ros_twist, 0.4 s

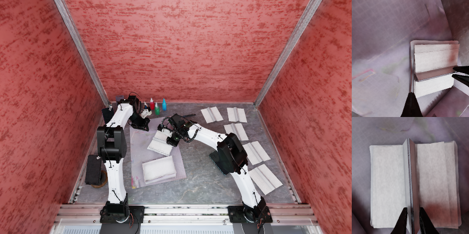R 379 93 45, 16 46 -87, 92 -38 -3, 14. L 437 226 89, 4 -39 -92, -36 -86 35, 0. Camera -118 62 891, 63 -1 -77, 0 -100 1

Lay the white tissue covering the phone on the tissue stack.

right_twist: {linear: {x: -0.001, y: -0.001, z: -0.003}, angular: {x: 0.00, y: 0.01, z: 0.00}}
right_gripper: {position: 0.014}
left_twist: {linear: {x: -0.017, y: -0.035, z: -0.022}, angular: {x: 0.00, y: -0.01, z: 0.01}}
left_gripper: {position: 0.000}
